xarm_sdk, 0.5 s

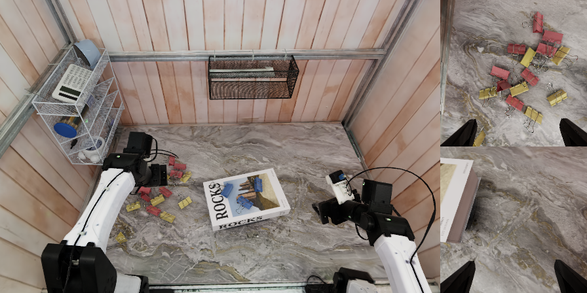R 248 -296 149, 65 23 -72, 33 -94 -1, 88. L 330 294 182, 41 10 -91, 10 -99 -7, 88. Camera -118 60 886, 64 -1 -77, -3 -100 -1
right.set_servo_cartesian([247.7, -295.7, 149.2, -179.6, -43.8, 19.1])
right.set_gripper_position(848)
left.set_servo_cartesian([329.9, 294.4, 181.7, -175.9, -24.8, 3.8])
left.set_gripper_position(845)

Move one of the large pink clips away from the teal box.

right.set_servo_cartesian([247.8, -295.8, 149.4, -179.7, -43.9, 19.2])
left.set_servo_cartesian([311.8, 291.9, 197.1, -179.3, -24.8, -0.1])
left.set_gripper_position(848)
